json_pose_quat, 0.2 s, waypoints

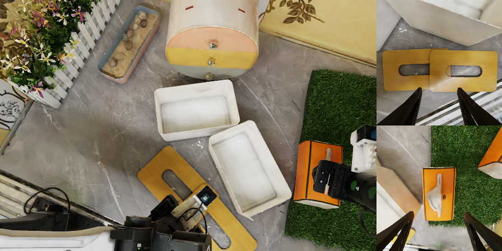R 338 -263 151, 29 5 -95, 15 -99 0, 94. L 140 18 85, 36 -19 -91, -45 -89 1, 64. Camera 162 13 742, 27 12 -96, 37 -93 -1
{"right": {"position": [0.338, -0.263, 0.151], "rotation": [0.013, -0.986, -0.077, -0.150], "gripper": 0.094}, "left": {"position": [0.140, 0.018, 0.085], "rotation": [0.052, 0.951, -0.226, 0.204], "gripper": 0.064}}

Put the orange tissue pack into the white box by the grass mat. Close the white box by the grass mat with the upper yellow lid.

{"right": {"rotation": [0.012, -0.986, -0.076, -0.150]}, "left": {"position": [0.139, 0.024, 0.081], "rotation": [0.040, 0.953, -0.224, 0.198]}}
